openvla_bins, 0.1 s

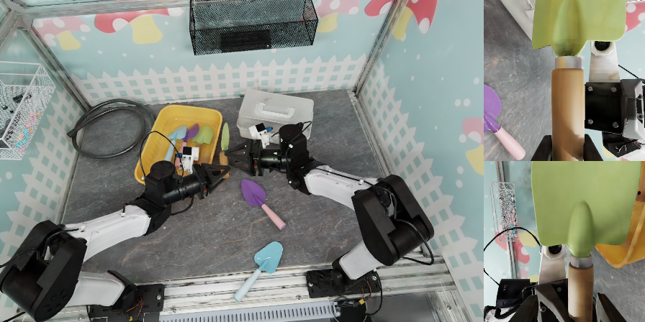R -29 -10 766, -97 -4 25, 19 50 84, 49. L -48 33 764, 86 -31 40, 19 -53 -83, 22. Camera 845, -2 -52 -85

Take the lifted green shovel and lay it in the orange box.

138 134 123 134 141 121 138 119 124 133 135 108 134 0
